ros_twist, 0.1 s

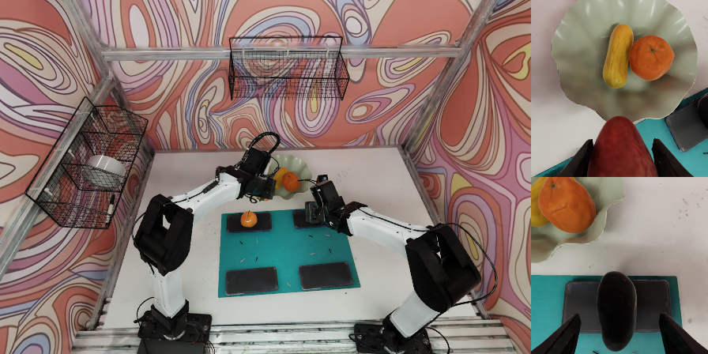R 372 -118 90, 62 7 -78, 13 -99 1, 72. L 424 71 124, 50 -26 -82, -28 -95 13, 53. Camera -130 32 888, 62 4 -78, 6 -100 -1

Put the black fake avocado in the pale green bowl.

right_twist: {linear: {x: 0.030, y: 0.019, z: -0.038}, angular: {x: 0.04, y: -0.06, z: 0.05}}
right_gripper: {position: 0.072}
left_twist: {linear: {x: 0.051, y: -0.011, z: -0.005}, angular: {x: 0.02, y: 0.04, z: -0.03}}
left_gripper: {position: 0.032}
